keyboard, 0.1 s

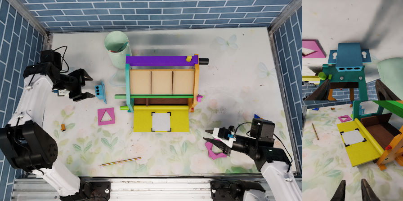R 205 755 60, -84 47 29, 33 0 95, 24. L -274 773 265, 49 86 12, -18 -4 98, 72. Camera 868, -2 97 26, 100 2 0

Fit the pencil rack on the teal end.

L> d1 f3 z3
